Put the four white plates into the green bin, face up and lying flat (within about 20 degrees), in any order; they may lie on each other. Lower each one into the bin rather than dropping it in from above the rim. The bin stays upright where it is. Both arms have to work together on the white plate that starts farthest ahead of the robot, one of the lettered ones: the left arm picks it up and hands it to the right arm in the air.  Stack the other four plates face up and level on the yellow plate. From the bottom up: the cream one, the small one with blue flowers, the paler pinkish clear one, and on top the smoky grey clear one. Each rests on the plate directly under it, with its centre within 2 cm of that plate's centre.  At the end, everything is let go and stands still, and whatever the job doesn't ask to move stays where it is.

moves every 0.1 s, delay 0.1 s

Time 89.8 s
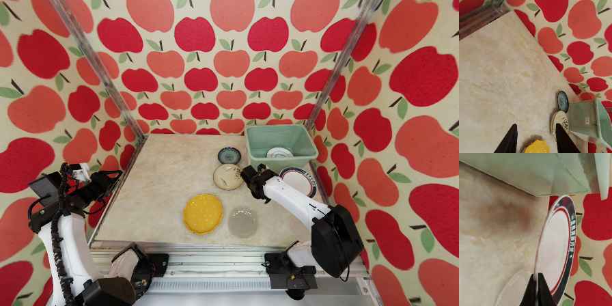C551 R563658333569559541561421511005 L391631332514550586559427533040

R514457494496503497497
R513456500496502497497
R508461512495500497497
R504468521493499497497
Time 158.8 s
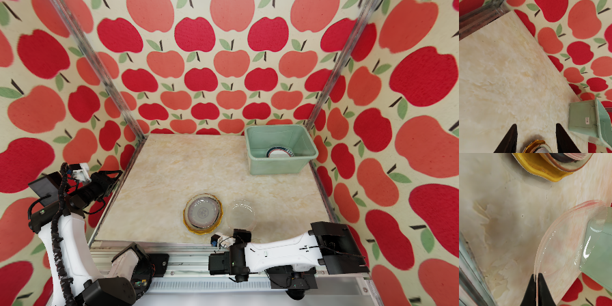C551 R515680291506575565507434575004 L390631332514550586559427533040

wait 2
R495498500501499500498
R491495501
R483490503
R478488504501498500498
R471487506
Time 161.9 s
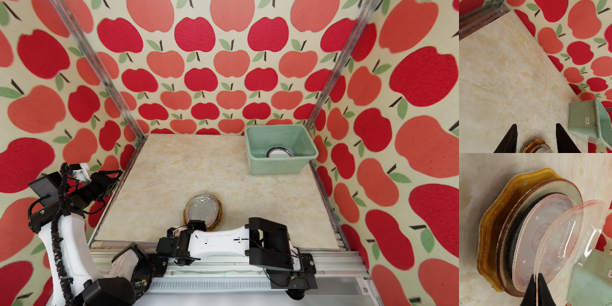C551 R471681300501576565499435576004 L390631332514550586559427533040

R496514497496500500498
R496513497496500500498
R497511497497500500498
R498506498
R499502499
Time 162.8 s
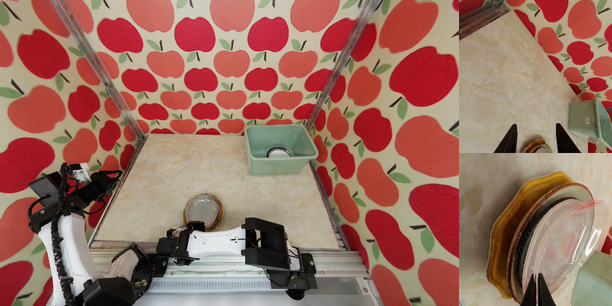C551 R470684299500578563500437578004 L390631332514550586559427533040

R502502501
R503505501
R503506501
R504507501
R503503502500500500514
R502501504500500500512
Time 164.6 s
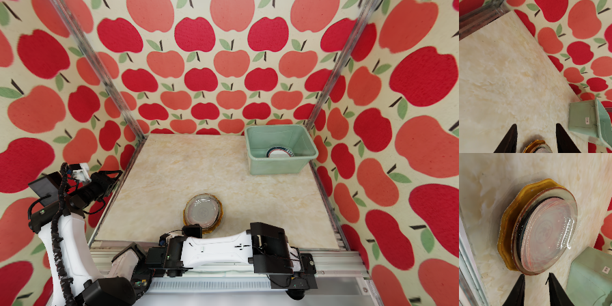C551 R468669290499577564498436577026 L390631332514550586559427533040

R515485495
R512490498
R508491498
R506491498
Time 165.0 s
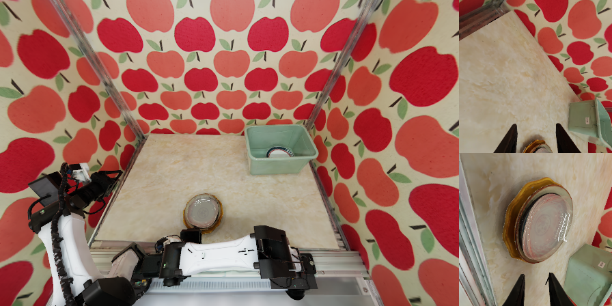C551 R470668289501577564497437577026 L390631332514550586559427533040

R504491498
R502492499
R501496499
hold
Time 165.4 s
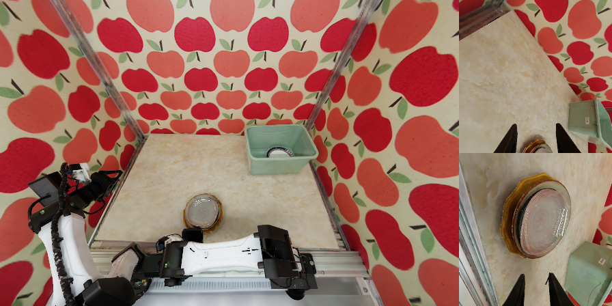C551 R471665288501578563499437578026 L390631332514550586559427533040

hold
hold
hold
hold
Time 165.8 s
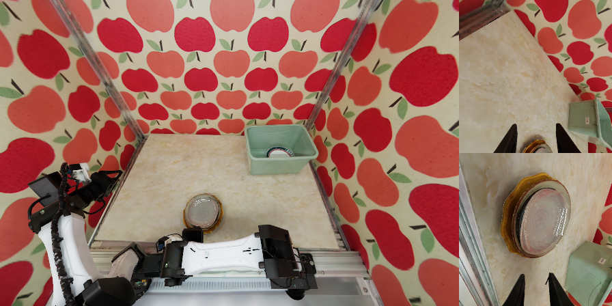C551 R471665288501578563500437578026 L390631332514550586559427533040

hold
hold
hold
hold
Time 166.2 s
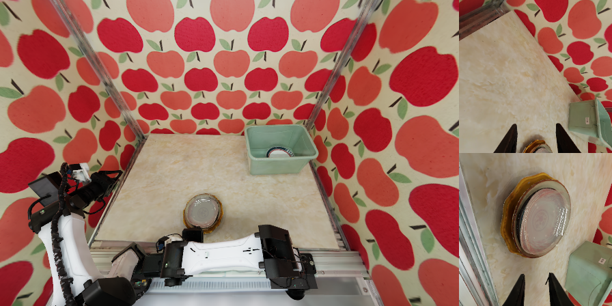C551 R471665288501578563500437578026 L390631332514550586559427533040

hold
hold
hold
hold
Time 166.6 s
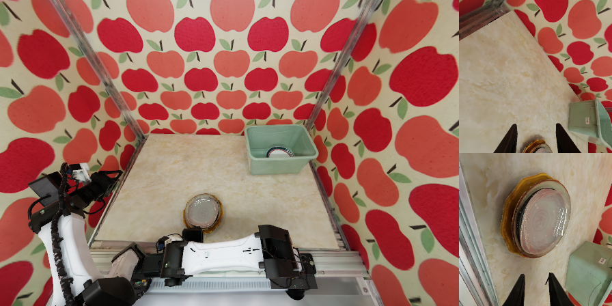C551 R471665288501578563500437578026 L390631332514550586559427533040

done
